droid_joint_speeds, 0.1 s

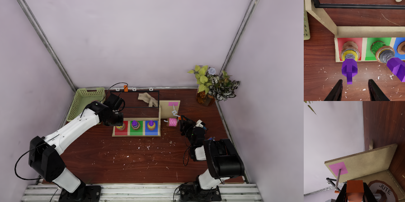R joints 4 91 15 69 -12 100, 375 -248 134, 95 26 -15, -19 15 -97, 20. L joints -31 94 83 -60 -8 -30, 330 133 176, 35 -5 -93, -1 -100 5, 40. Camera -112 -68 900, 63 0 -77, -1 -100 -1

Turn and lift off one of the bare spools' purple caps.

[0.01, 0.03, 0.00, 0.04, 0.01, 0.00, 1.00, 0.02, 0.06, -0.01, 0.04, 0.01, -0.02, 0.57]
